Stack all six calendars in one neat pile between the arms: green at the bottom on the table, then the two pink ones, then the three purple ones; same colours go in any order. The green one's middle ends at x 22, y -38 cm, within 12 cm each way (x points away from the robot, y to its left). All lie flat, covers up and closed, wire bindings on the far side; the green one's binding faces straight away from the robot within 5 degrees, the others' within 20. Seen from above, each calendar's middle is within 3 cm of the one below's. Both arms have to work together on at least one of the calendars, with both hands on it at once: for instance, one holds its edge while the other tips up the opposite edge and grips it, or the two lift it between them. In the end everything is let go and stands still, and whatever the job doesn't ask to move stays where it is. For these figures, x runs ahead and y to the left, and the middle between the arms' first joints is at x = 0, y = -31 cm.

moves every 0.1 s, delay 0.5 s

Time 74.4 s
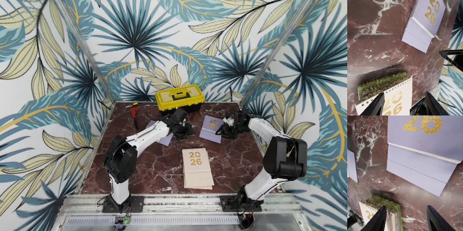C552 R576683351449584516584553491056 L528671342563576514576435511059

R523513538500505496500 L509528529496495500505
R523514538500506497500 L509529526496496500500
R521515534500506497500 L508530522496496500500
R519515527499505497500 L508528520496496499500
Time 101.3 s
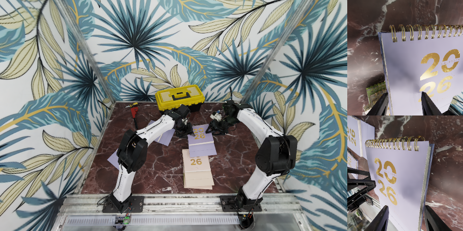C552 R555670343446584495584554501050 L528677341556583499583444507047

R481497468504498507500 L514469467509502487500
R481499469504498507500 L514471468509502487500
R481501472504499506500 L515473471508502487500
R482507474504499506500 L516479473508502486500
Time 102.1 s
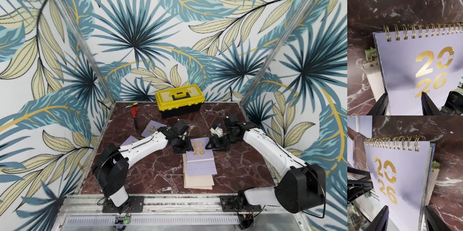C552 R551671318445584496584555503050 L524676316557582499582443503047

R490511507505501505500 L519489505507501488500
R491508508504502504500 L515495504505503492500
R492503509504503504500 L512499503503504495500
R492501509504503503500 L510502502503504496500
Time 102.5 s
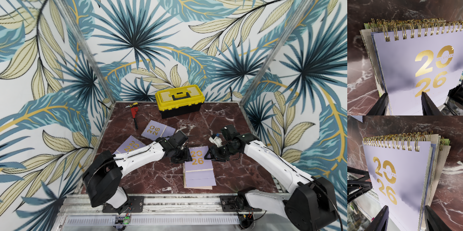C552 R549676307445584494584555503050 L522681306557582498582443502047

R495500508504502502500 L506503501502503498500
R497497508504501502500 L501504501501502500500
R498497507504500501500 L498505500500501501500
R500497507504500500500 L495506500500500502500
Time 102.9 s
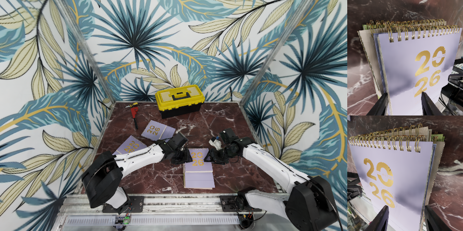C552 R550683306447585495585553500050 L522683306559581500581441501047

R502498506504500500500 L493506498499500503500
R505499506504501499500 L490507497499499504500
R506499506503501498500 L488508497499499505500
R505499505503500498500 L488508497499499505500
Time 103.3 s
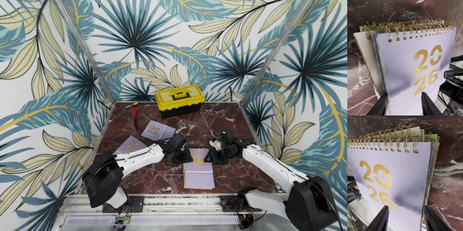C552 R550684306449586496586551498050 L523683306559581500581441499047

R504499505503500498500 L489507497499499505500
R504499504503500498500 L489507497499499505500
R504499504503500498500 L490507497498499505500
R503499504503500498500 L490507497498499505500
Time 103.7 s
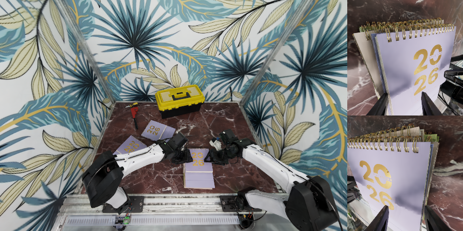C552 R551684306449586497586551498050 L523683306559581500581441498047

R503500504 L490507497498499504500
R502500503 L492505499499499503500
R501499503 L494503500
R500499502 L496502500
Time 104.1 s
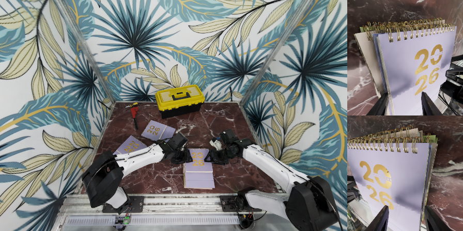C552 R551684307449586497586551498050 L523683306559581500581441498047

R499499502
R499499502 L503495502
R499499502 L504495502
R499499501 L504495502
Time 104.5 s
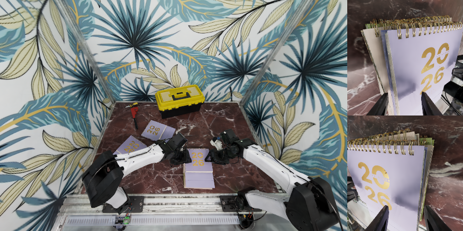C552 R552684307450587498587550498050 L521685305557582499582443499047

L504495502
L504495502
L504495502
L503495502
L503495502
L503496502
L503496501
L502496501
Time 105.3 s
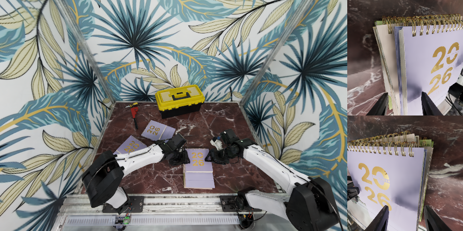C552 R552684307450587499587550499050 L519686305554584498584446500047

L501497500
L501498500
hold
hold
R505497500 L496496500
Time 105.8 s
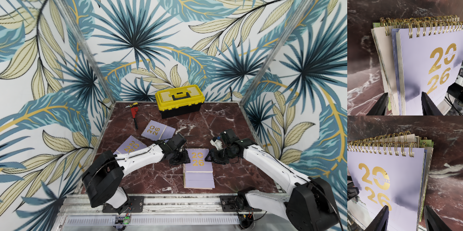C552 R552684307450587499587550499050 L520686305555583499583445500047

R510495501 L491493500
R512491500 L488489500
R511488498 L486489499
R499482495499498501500 L479496500499501502500
R489477495498499502500 L473501502499502502500
R474478496498502503500 L464505505500503502500
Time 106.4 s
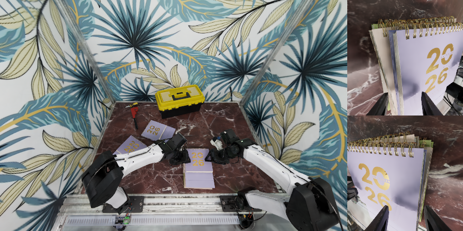C552 R552684308450587499587550499050 L520685305556583499583444499047

R463481497497504503500 L457509503499505503500
R463487498497506503500 L459513499498506504500
R462490504498509502500 L459513498498507504500
R461492509499511502500 L458512497498508504500
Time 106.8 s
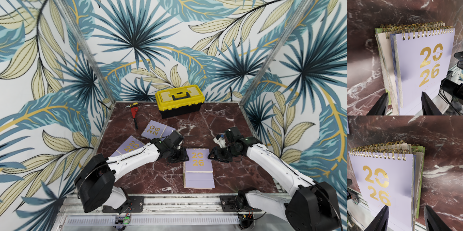C552 R555680310451587503587549498050 L517680307558581502582442498047

R457494511499511502500 L455512498498508504500
R455496514499512502500 L455511498497508503500
R455498515500512502500 L456511496497509503500
R454498516501512502500 L457511495497509503500
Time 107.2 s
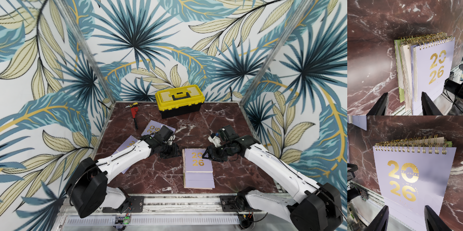C552 R544674308448585502585552498050 L506679312558581505581442496047

R453498516501512502505 L458510495497510502500
R452498517502513503505 L459508496497510501500
R453499516502512503500 L461507498497510501500
R453500516502512503500 L462507499497510501500
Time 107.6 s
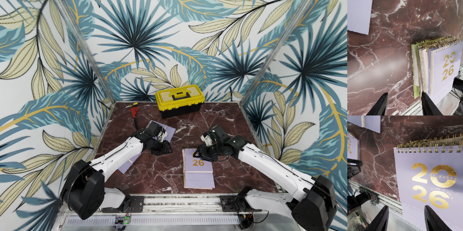C552 R531671308446584504584554493050 L492679317557582506582444492047

R452500516502512503500 L463508499497510500500
R452500516502512503500 L462508498496509500500
R452502515502512503505 L463508498496509500500
R452503515503512503505 L464508498496509499500
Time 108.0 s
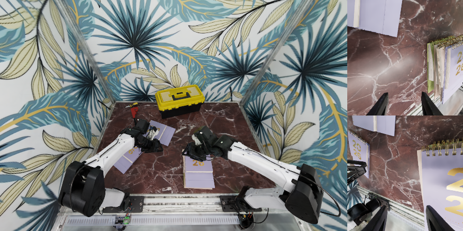C552 R517671310445583508582556487055 L478680320555583505583446487047

R452504514503511503500 L465509498496509499500
R452506513503511503500 L465510498495509498500
R452508513502511503500 L465510498495509498500
R453510513502511503500 L465511497495509498500
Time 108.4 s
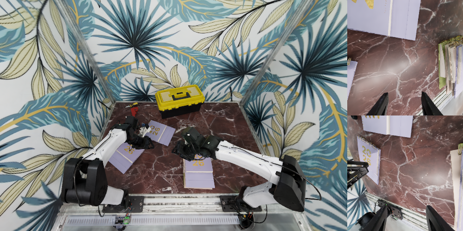C552 R502670312443581513579558481056 L465680325554584506583448481047

R453513513502511502505 L466512496495509498500
R454515513503510502505 L466514496495508498500
R454517512503510502500 L466515497495508499500
R455520511503510502500 L466516496495508499500
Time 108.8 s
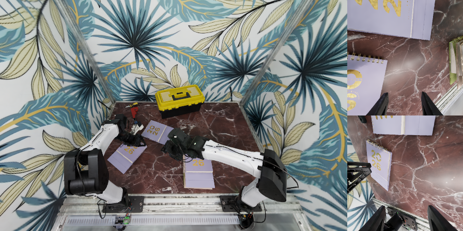C552 R487671314442580518576561475059 L452681329553585506583450476047

R456522511502510502500 L466517496494508499500
R457523510502510502500 L467518496494507498500
R470519508502508502500 L480515492493506497500
R474519507502507501500 L484515490493505497500
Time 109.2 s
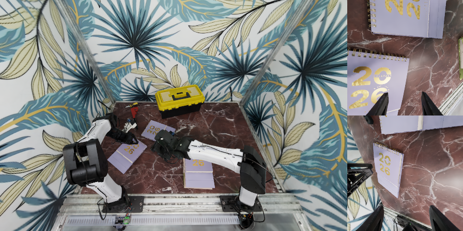C552 R473674316442578523572563470063 L439682333553585506582451471047

R477519507502507501500 L487514489493505497500
R474519508503506501500 L485515491493504496500
R478522505502506500500 L485516491492503496500
R483521503502505499500 L491515489492503496500
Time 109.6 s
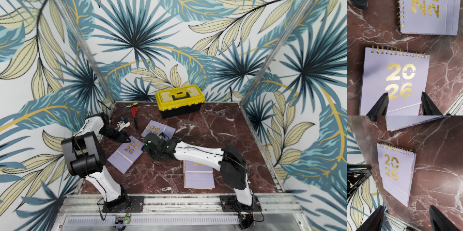C552 R459678318441576527568565466064 L426685337551586506582454466047

R485518503502504499500 L495513488491503496500
R487516503502504499500 L497512487491502496500
R489517503502504499500 L497512488491502496500
R490519501502503499500 L497512487491501496500
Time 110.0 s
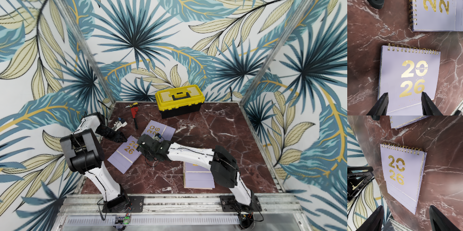C552 R452681320441575531565566463064 L420687338550586505581455462047

R491520501501503498500 L497512487491501495500
R489519501502503499500 L498512487491501495500
R491516501502503499500 L500512486491501495500
R495516500502502498500 L503511485491500495500
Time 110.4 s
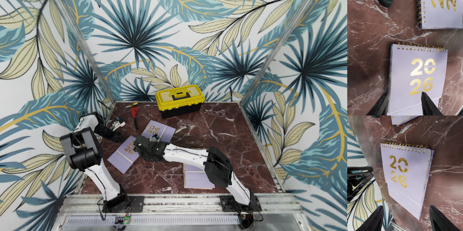C552 R448683320441574532564567462064 L416689339550587505580456460047

R496514500502502498500 L504509485491500495500
R496514501 L505509485491500495500
R496514501 L505509485491500495500
R497515500 L505509485491500495500
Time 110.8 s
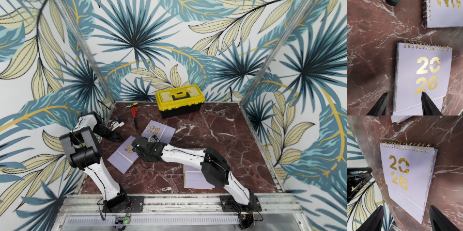C552 R446685321441574533563568461064 L414690340549587504580457459047

R498514500 L504508487492500496500
R499508500 L504505491495500497500
L503501494497500498500
R499497502 L502500497
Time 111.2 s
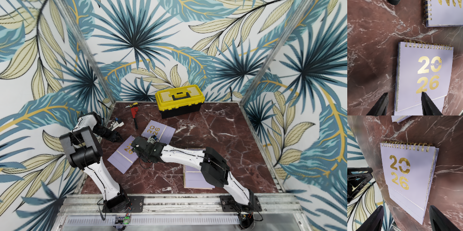C552 R445685321441573534562568461064 L413690340550587504580456458047

R499497501 L501501498
R500498500
hold
hold
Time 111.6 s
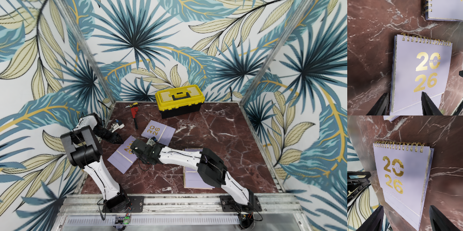C552 R445690320443575535564567461064 L414692337553585498578451461047

hold
hold
R500498500 L501500500499500502500
R499498500 L501500500499500503500
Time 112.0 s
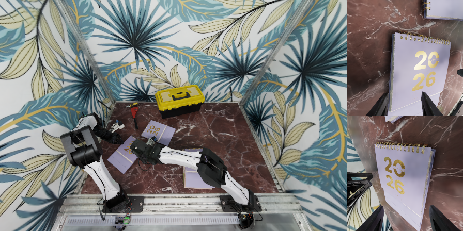C552 R445689321443574536563567461064 L414692336553585497578450462047

R498497500 L502500500497500506505
R497497500 L503500500495499509505
R496498499 L504500501494499512508
R497501498 L504500502494500515506
R499505497498500497500 L502500502495499514506
R500509496498500496500 L500499503496499514500
R504526495497500494500 L498503502498498510500
R507539495497500493500 L497507502500498507500
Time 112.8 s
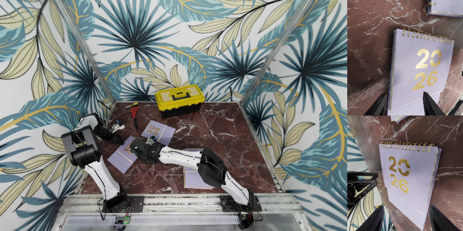C552 R443687321442573537562569462064 L414693336550586494580451464053

R508539495497500493500 L497506503501499505500
R509540495497500493500 L498507504502499504500
R508537496498499494500 L499508505502500504500
R506535497498499495500 L500511504502500503500
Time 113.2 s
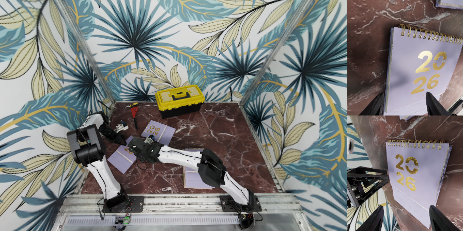C552 R442684322440571537560570462064 L417695335541590486584456467059

R506535497498499495500 L501511503
R505530498498499495500 L501509504
R505527498498499495500 L502508503
R504525499499499496500 L503510502
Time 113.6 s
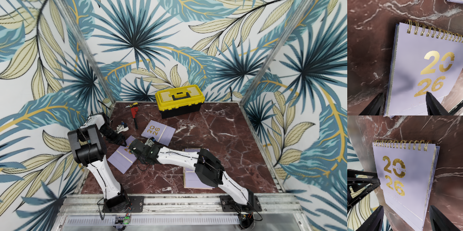C552 R443692321444575535563567460064 L416698335539591485585458468059

R504526499499499496500 L504511502
R505526499498499495500 L504511501
R504528500498499494500 L506511500
R503529501498499494500 L509512499
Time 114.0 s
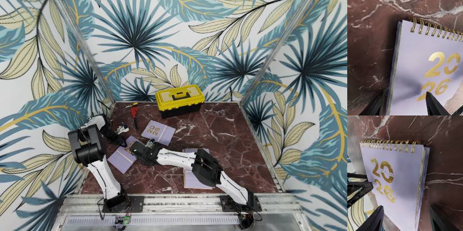C552 R443697321445576535564565460064 L416699334538591486585459468059

R503528501497499493500 L510511498
R505528500497499492500 L512510497
R508528499497499492500 L511510497
R511528498497499492500 L511510497
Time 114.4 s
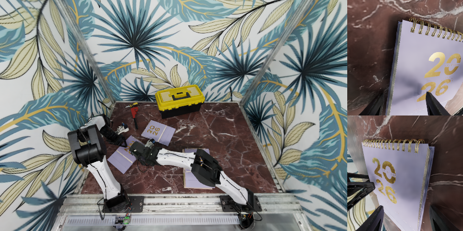C552 R442697321444574536563567460064 L416700334538592487586460468059

R511528498497499492500 L511509497497500499500
R511528498497499492500 L511509497497500499500
R511528498497499492500 L511509497497501498500
R511528498497499492500 L511509497497501498500
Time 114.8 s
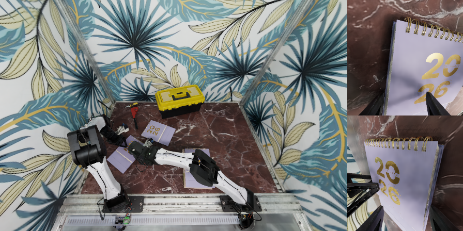C552 R439697322443574536562568461064 L416700334536593489587463467059

R511528498497499493500 L511509497497501498500
R511527498497499493500 L511509496497501498500
R511527497497499493500 L511509497497501498500
R507521499499499496500 L515508493496501497500
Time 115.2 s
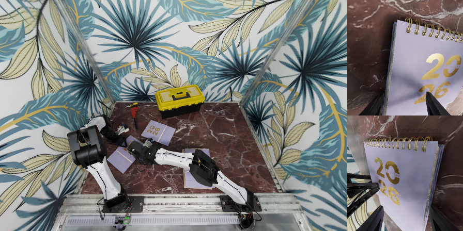C552 R439697322443574536562567461064 L416700334535593489587463468059

R503515502500500498500 L518506489494501495500
R502506503500500500500 L522501485492500493500
R500497505501500501500 L525496481490500492500
R509489502501496500500 L532492476490498491500
R518480498500493500500 L539489471491496490500
R531483492499488498500 L550490463490493489500
R539484488498484497500 L557490461491490488500
R500500500500500500500 L500500500500500500500
R500500500500500500500 L500500500500500500500
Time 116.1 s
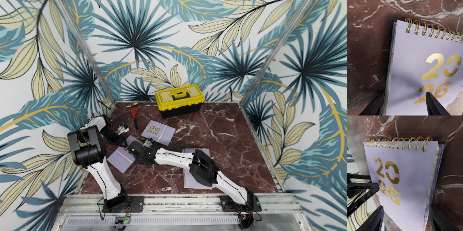C552 R439697322443574536563567461064 L416700334535593489587463468060

R494498502 L492500510
R502498496
R503498495
R503498495
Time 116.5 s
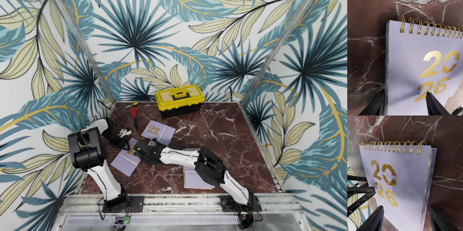C552 R448697320445578529570562464064 L423699327539591486587459472060

R506496494500500500487 L498498501500501500487
R509495494500500500487 L496496502500501500487
R510489493500500501493 L495490503500500499492
R511483494 L495484503
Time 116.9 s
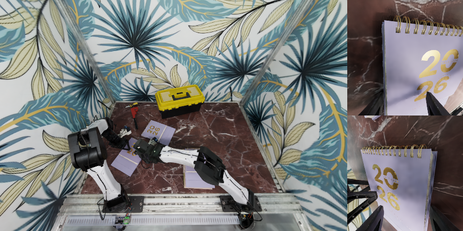C552 R447697322445578530569563464064 L422699329538591486587459472060

R511479494 L495478503
R510473494 L495476503
R507469495 L497476502
R505465496 L499474502
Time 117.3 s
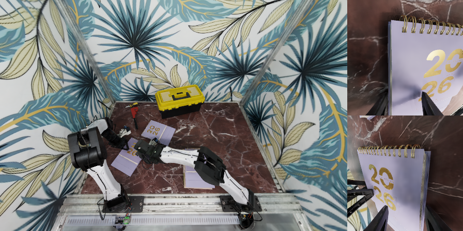C552 R448698321445578530569563464051 L421700329537592487587461471048

R502465497 L499479502
R500464498501500504500 L499484502
R497464499502500505500 L499487502
R497464500502500506500 L499488504503499500500
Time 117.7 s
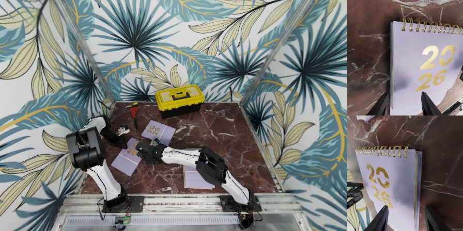C552 R450698320446579530570562464051 L420695329538591485587460471047

R496464500502500506500 L498489505504499501500
R496464500502500506500 L498490505504499501500
R495466500502500506500 L499492503503500501500
R495474500502500505500 L500494503
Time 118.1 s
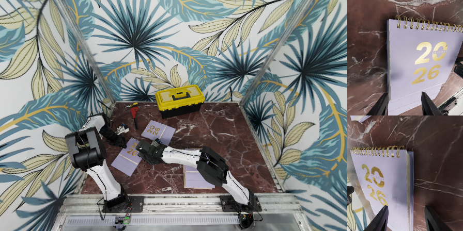C552 R452699319449581529572559463051 L420693329538591483586458472047

R496486500501500503500 L500498502
R498498499
R500504499
R500505499
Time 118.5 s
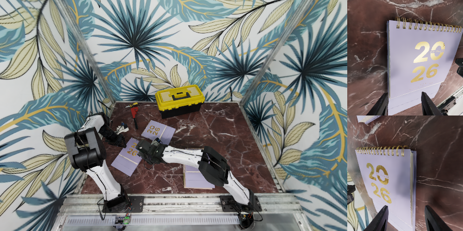C552 R452696319448581529572559463051 L420691329538591484586459471047

R500504500
R500505500
R500504500
R500504500
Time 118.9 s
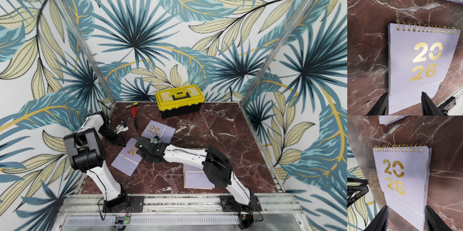C552 R451688319444577530568563464051 L419690330538591486587460471047

R500504500
R500504500
R500504500
R500504500
R500504500
R500504500
R500504500
R500504500
R500504500
R500505497499498498500 L499503501499497497500
R500506495498496497500 L499506503499494493500
R500506492497494497500 L499508505498491490500
R501506490497492496500 L498511506497489489500
R504518490497493495500 L499515504497492491500
R506530492497494494500 L501517501497495494500
R506529493497496495500 L502514501498497496500
R507531494497497495500 L501516500498497497500
R508529495498497496500 L501519498497497497500
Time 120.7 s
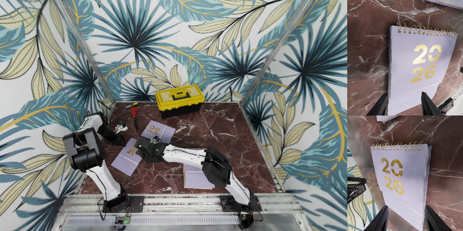C552 R451689319445578528570562464051 L419690331543590488586456474047

R506527496498498497500 L502521496497497498500
R505527497499498497500 L503521496497497498500
R503521498499498498500 L502517497497498498500
R504523498499498497500 L503515497497498498500
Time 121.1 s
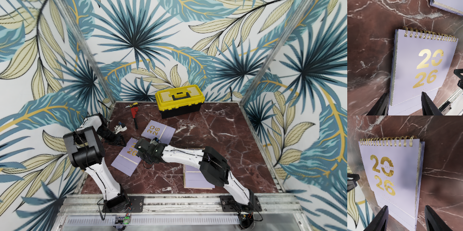C552 R451694317447581525573558465051 L419693332547587489585452477047

R505526497498498496500 L504514497497498498500
R506529497498498495500 L505514495497498498500
R507529496497498494500 L505512496497498498500
R506530497497498494500 L506511496497498498500
